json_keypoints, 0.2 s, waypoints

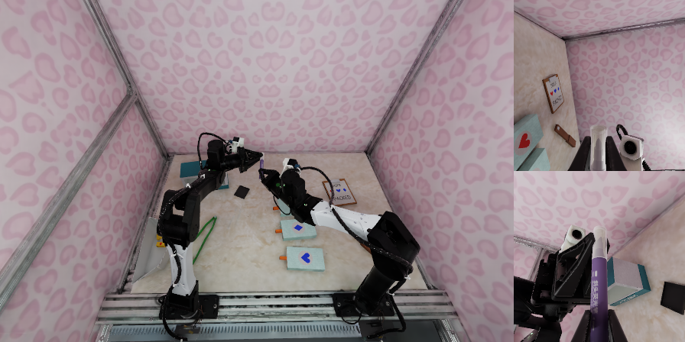R 415 40 245, 82 55 -19, 7 -42 -90, 14. L 494 51 253, 29 -95 -6, -11 -10 99, 14. Camera -112 66 893, 64 0 -77, -1 -100 0
{"right": {"points": [316.7, -25.0, 267.9, 413.4, 47.6, 260.6, 415.9, 33.2, 229.8]}, "left": {"points": [458.3, 165.2, 259.9, 491.8, 49.1, 269.4, 495.6, 52.4, 235.9]}}

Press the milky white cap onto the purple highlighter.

{"right": {"points": [317.0, -25.8, 267.4, 413.0, 45.4, 252.5, 414.5, 36.8, 234.5]}, "left": {"points": [460.2, 167.9, 261.6, 492.6, 50.8, 281.5, 498.9, 56.1, 227.6]}}
